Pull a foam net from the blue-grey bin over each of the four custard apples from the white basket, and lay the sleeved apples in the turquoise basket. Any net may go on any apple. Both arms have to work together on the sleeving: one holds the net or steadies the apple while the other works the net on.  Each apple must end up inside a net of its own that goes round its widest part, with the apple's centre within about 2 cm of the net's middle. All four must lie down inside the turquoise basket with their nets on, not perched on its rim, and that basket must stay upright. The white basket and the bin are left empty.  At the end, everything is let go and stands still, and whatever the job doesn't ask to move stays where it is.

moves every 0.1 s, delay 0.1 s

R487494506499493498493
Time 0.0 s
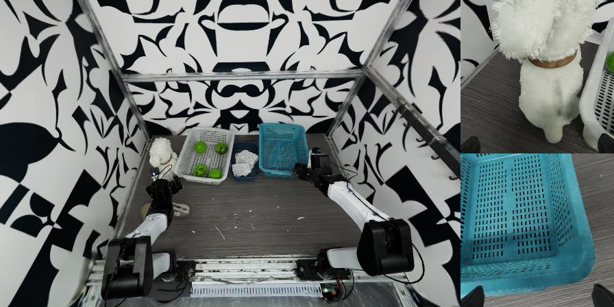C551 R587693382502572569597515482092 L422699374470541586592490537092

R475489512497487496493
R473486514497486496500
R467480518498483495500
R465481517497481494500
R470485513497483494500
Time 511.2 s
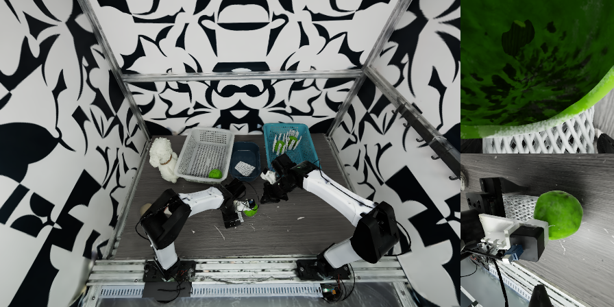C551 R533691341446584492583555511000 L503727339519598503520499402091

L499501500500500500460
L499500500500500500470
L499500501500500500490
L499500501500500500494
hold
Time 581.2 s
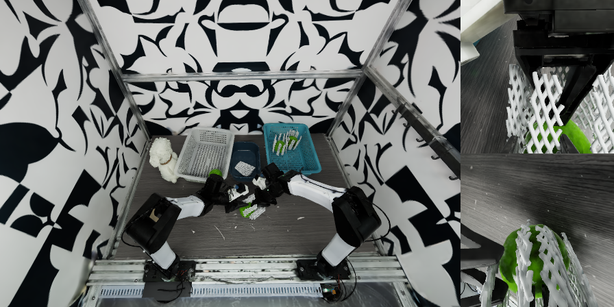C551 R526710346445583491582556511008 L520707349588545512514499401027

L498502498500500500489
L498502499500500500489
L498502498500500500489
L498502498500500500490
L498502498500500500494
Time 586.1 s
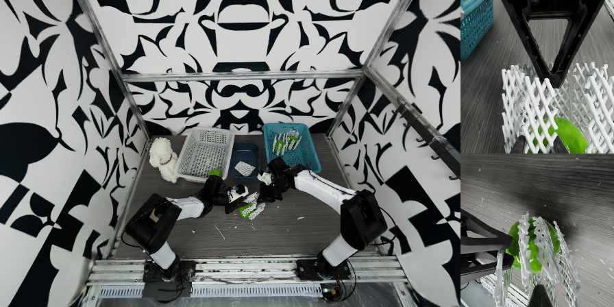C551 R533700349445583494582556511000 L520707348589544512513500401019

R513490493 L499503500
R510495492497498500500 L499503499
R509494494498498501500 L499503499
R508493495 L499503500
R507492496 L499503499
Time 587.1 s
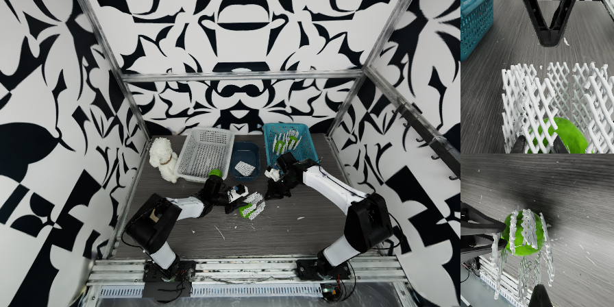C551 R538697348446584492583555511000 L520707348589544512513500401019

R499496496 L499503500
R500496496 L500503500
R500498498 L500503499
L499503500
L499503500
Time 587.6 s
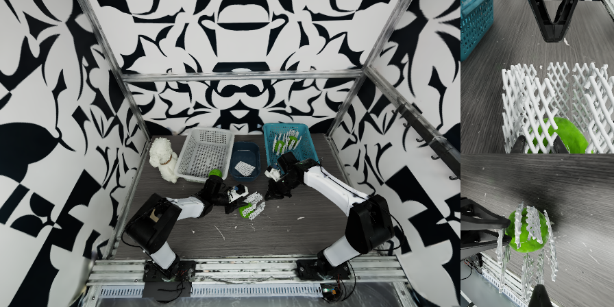C551 R538696347444583491582556512000 L520707348589544512513500401019

L499503500
L499503500
L500503500
L500503500
R502508497494504499532 L499503500
R504515495489508498532 L499503500
R502521493487510497522 L499503500
R500527491486510496500 L500503500
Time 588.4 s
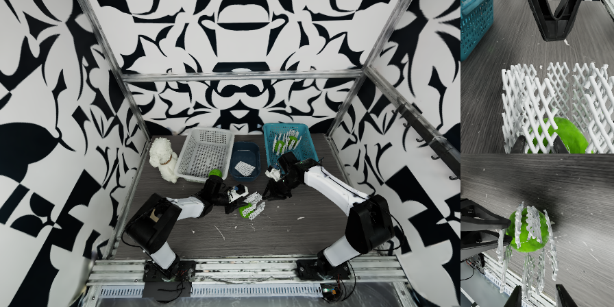C551 R539697347444582491582557507031 L520707348589544512513500401019

R496528492488507497500 L499503500
R493525495492505498500 L499503500
R491521496495503499500 L500503499
R491519495497501499500 L500503499
R491518495497501499500 L499503500
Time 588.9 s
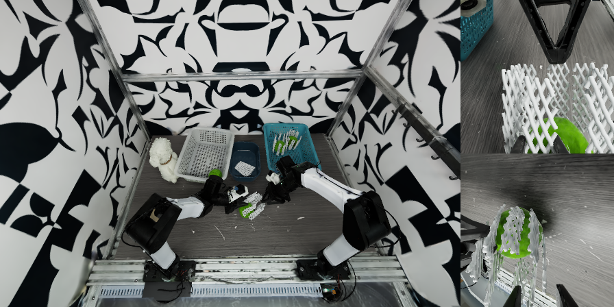C551 R538703346445583488583555497031 L520707348589544512513500401019

R492518496497501499500 L499503500
R492519496497501499500 L499503500
R493518495497501499500 L500503500
R495516495497501498500 L499503500
R496513496497501498500 L499503500
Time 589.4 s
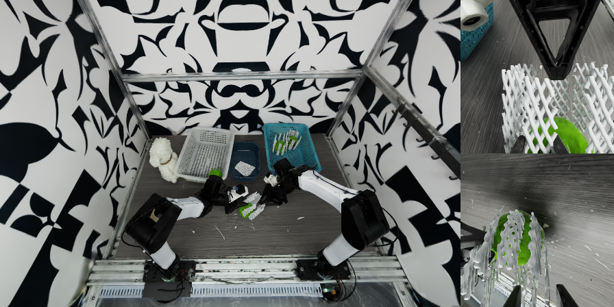C551 R536706346444582488583556497031 L520707348589544512513500401019

R497512496497500498500 L499503500
R498512496496500498500 L500503500
R498511496496500498500 L500503500
R498510496497500498500 L500503499
R499508496 L499503500
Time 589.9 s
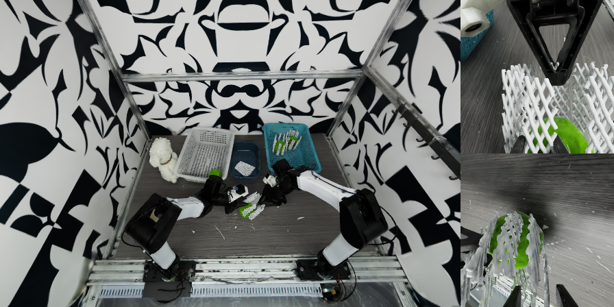C551 R535707345445582487583555496031 L520707348589544512513500401019

R500505497 L499503500
R501504498 L499503500
R501502500 L500503500
L500503499
L499503500
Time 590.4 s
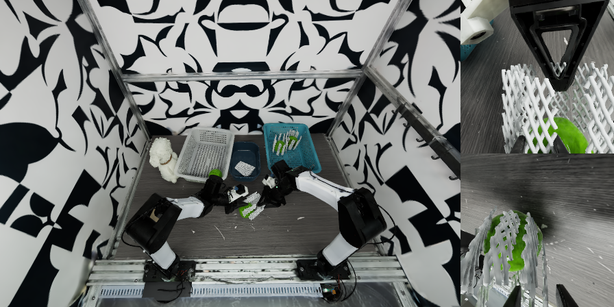C551 R535708345445583486584555495031 L520707348589544512513500401019

L499503500
R501501500500500500495 L499503500
R501501500500500500495 L500503499
R501501500500500500490 L499503500
R500500500500500500490 L499503500
R500500501500500500490 L499503500
R500500501500500500490 L499503499
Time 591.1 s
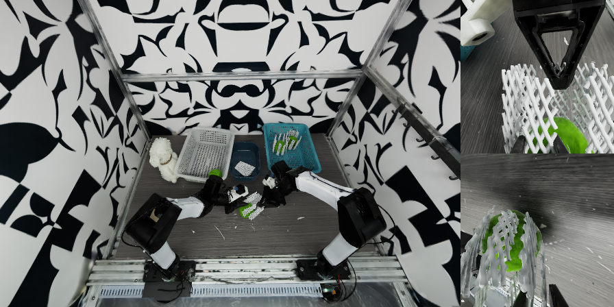C551 R535709344445583486584554495015 L520707348589544512513500401019

R500500501500500500492 L499503500
R500499500500500500493 L499503500
R500499500500500500495 L500502500
R499498500500500501495 L500502499
R498497500 L500502500
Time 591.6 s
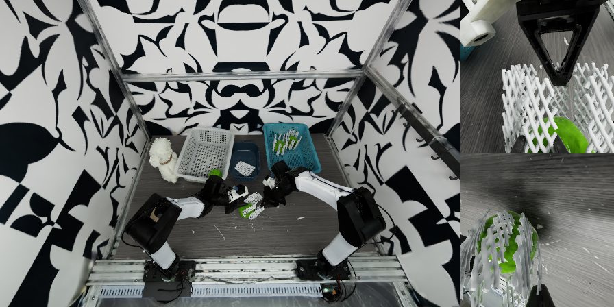C551 R536709344447584485585553495002 L520707348589544512513500401019

R498497501 L499502500
R498497501 L499502500
R498497501 L499502500
R498497501501500502505 L500502499
R498497501 L500502499
R498497501 L499502500
R498497501 L499502500
R498497501 L499502500
R498497501 L499502500
R497497501 L499502500
R497497501 L500502500
R498497501 L500502499
R498497501 L500502499
R498497501
R498497501
R498497501
R498497501 L499502500499499500514
R498497501 L499502500499499500514
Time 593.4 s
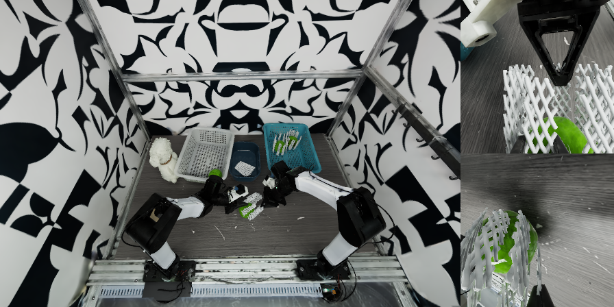C551 R536709344447583485584553495002 L519708348588545512514500401022

R499497501 L500500500500499500510
L501497500
L501497500
L501497500
L491493498
L482488497
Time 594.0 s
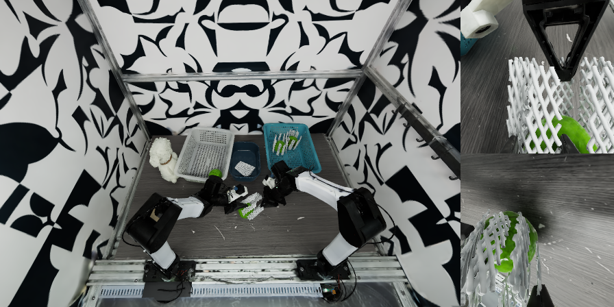C551 R535709344446583486584554495002 L519709349588545513515499401031

R497499500501500493500 L469484494500500502500
R497500500502500485500 L462480494501500504500
R501504499502501480500 L467478495502501503500
R506508498501503476500 L469471495505501504500
R513513496499505473500 L468466496506501505500
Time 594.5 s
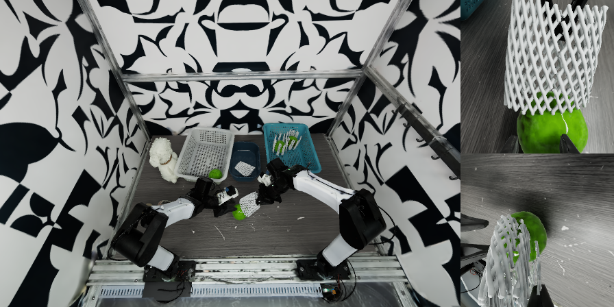C551 R529703345448585490585553501002 L502711343580559511521489403031

R514513496499505472500 L465463498507500506500
R513514497499505470500 L463461502508499508500
R514517496499505469500 L463462503509499510500
R515518496499505469500 L464464503508499511500
R517518496500505469500 L462466502508499512500
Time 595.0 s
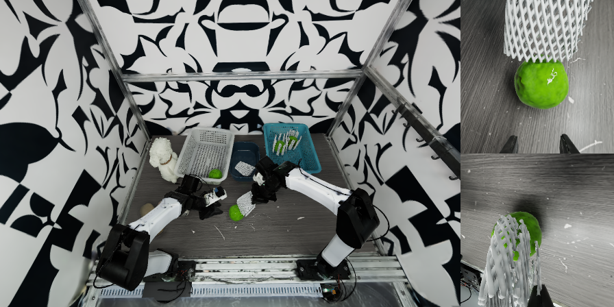C551 R524700344461592492592539502002 L487706339570571510526488404031

R517516498500505468500 L460468502508498513500
R517516498501505469500 L461468502508498513500
R518517498501505468500 L460468502508498513500
R520517497502504468500 L460468504509498513500
R521517498502504468500 L462470505509498513500
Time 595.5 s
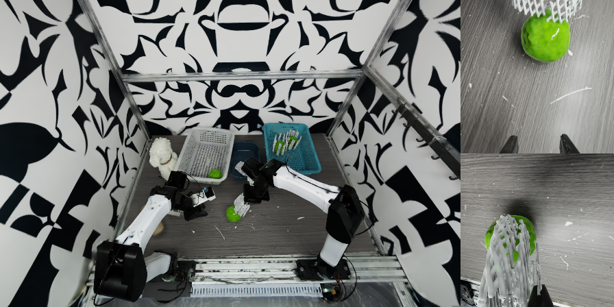C551 R519699343477597496597523502002 L470702335553584509534488407032

R524519498501504471500 L474472507510500509500
R522520497501504469500 L486475511512501505500
R518521496501503466500 L495477515513502501500
R519528496501502468500 L499477519514501499500
R526535497501502472500 L501476522515501497500
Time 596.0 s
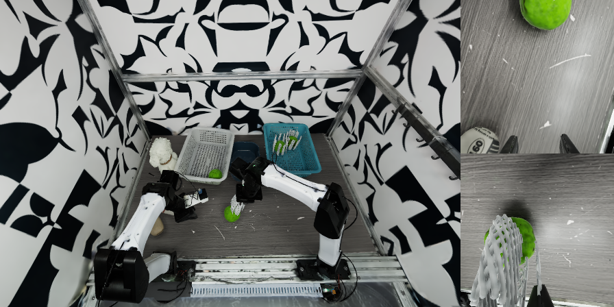C551 R513697343489599498599511501002 L463701331543590504535487407032

R536540498500503474500 L502476524516500497500
R535540501500502475500 L502476524516500496500
R534541501500502475500 L503479522515500496500
R534544501500502475500 L503485516511501497500
R534547501500501475500 L505492509506501497500
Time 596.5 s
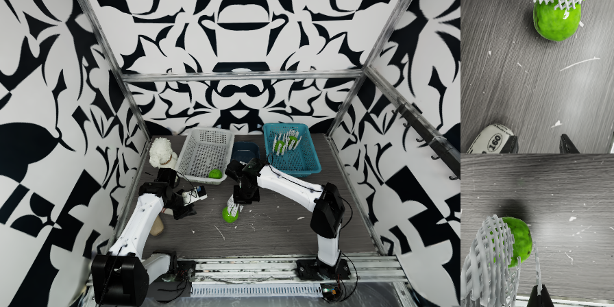C551 R514698342490599498599510500002 L463696336544588515535498406032

R534550501500501475500 L504496504502501497500
R533551502500501475500 L503498502
R533550502500501475500 L502499500
R533550502500501475500
R533550502500501474500
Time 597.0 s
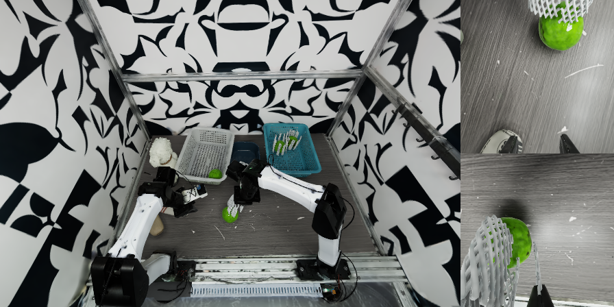C551 R514698342489599499599511500002 L464695337547587516534499406032

R533550502499501474500
R532549503499501474500
R532549502499501474500
R532549502499501474500
R533549503499501474500
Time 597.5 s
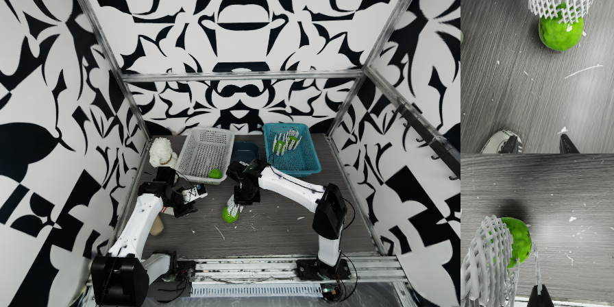C551 R514698342489599499599511500002 L464695337547587516534499406032

R533549503499501474500
R532549502499501474500
R532549502499501474500
R532549503499501474500
R533549503499501474500
R500500500500500500500
hold
R503502500
R511505502501501493500
R515507503502501491500
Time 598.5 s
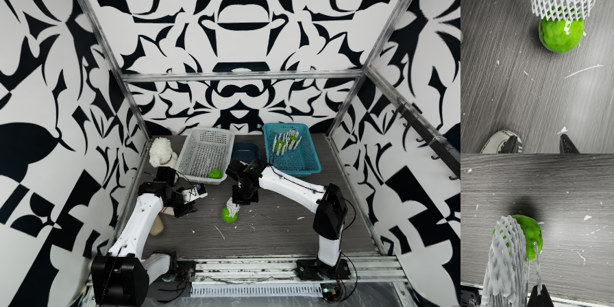C551 R510697341481598496598519500002 L464695337547587516534499406032

R516507503503501490500
R517507504503501490500
R516507503502501490500
R514506504502501491500
R512506504502501493500
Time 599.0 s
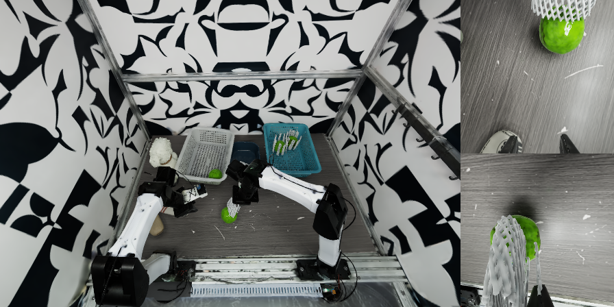C551 R512697341485599497599515500002 L464695337547587516534499406032

R508505504502501495500
R505504503502501496500
R503504502
R502504502
R500504501
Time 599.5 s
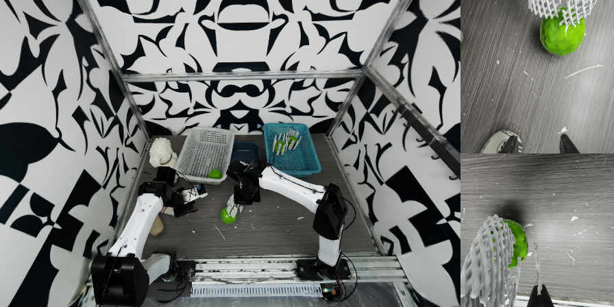C551 R514697342488599499599512500002 L464695337547587516534499406032

R500504501
R500503500
R499503500
R499503500
R499503500
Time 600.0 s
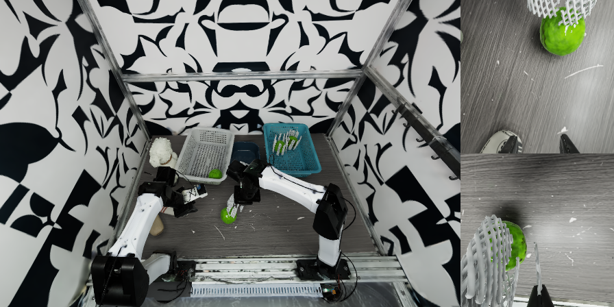C551 R514697342488599500599512499002 L464695337547587516534499406032

R503491500499500500490 L500500500500500500540
R507480500499501500498 L500500500500500500540
R519472501499502500499 L508508500502502493540
R531468501498503500499 L516516499504504486521
R528472500498502501499 L517517498503505485511
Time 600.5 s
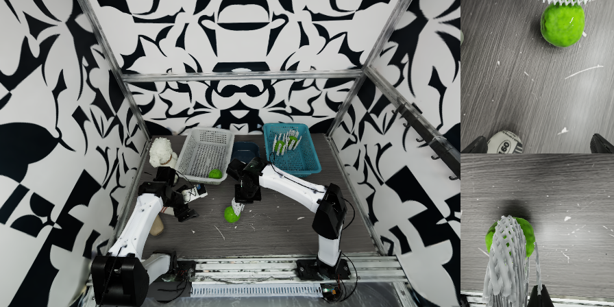C551 R519695343493600498600506496002 L465698336551585515534497406090

R533468500500502504499 L521517498505506482500
R535467499501500505499 L524514502508507479500
R533470497501499506499 L523515500507507481500
R538474497499500504499 L524515500508507479500
R538478496499499504499 L525513502509507478500
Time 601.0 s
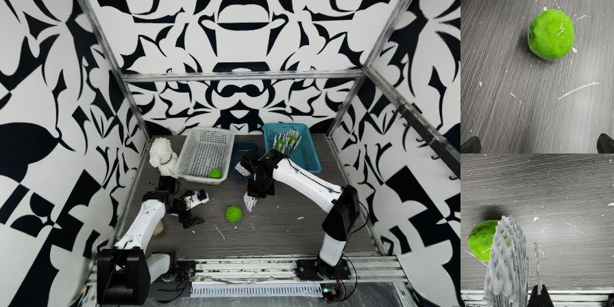C551 R531688345493600500599507492002 L471705336566574516528495404091

R534480495498499504499 L523513501508507479500
R522483493499498504499 L523513502508507479500
R509486491499496505499 L522511503509507479500
R502489491499496505499 L521511501509506480500
R500490491499497505499 L516505501508505484500
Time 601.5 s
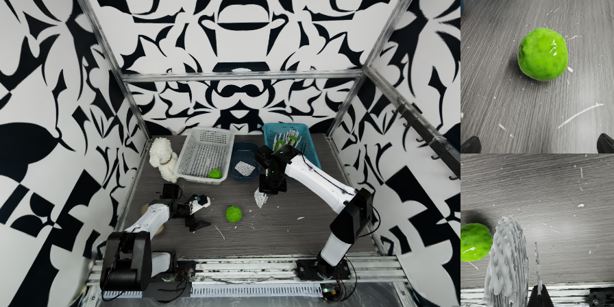C551 R540686346494600499599505490002 L478713336582555515521495402091

R499490492500497505499 L514502501508505486500
R499490492500497506499 L512501501506504487500
R499490493500498505499 L511505497504504487500
R498493495500499504499 L510505495503504488500
R498497497 L510504495503504489500
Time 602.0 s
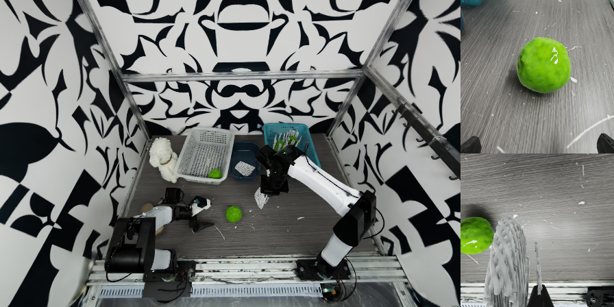C551 R540683345491600499599509492002 L481716337588545515518498402091

L509503495503504489500
L509504495502504490500
L508502494502503491500
L506499494501503493500
L505497493501502495500
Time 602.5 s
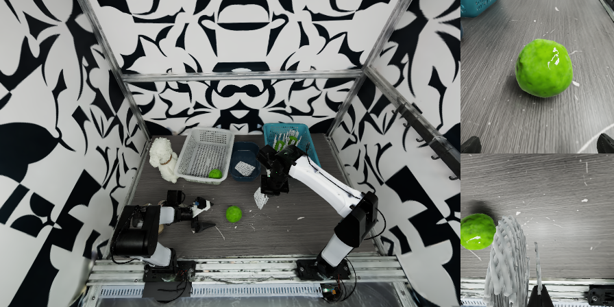C551 R539683344490600498599510493002 L483718338591538515516501401091

L505497492500502496500
L504498491499502497500
L504499490498502497500
L503499492498502497500
L502499495
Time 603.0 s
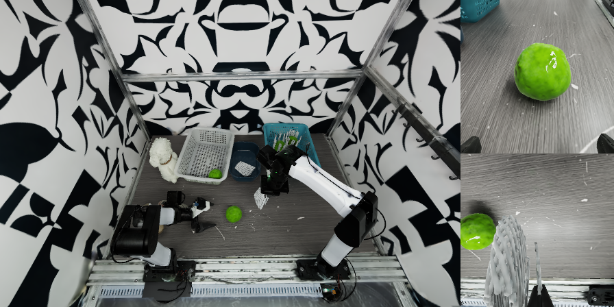C551 R539683344490600498599510493002 L483717337592536514515500401091

L501499497
L501500498
hold
hold
hold
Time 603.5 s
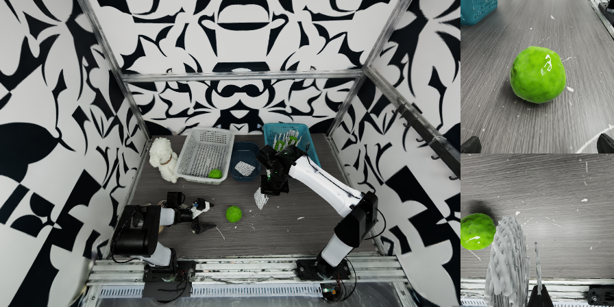C551 R539683344490600498599510493002 L483717336593535514515499401091

hold
L514504502
L528506505
L535509509
L531508519502495502500
L520503525504492502500
L517501525505491501500
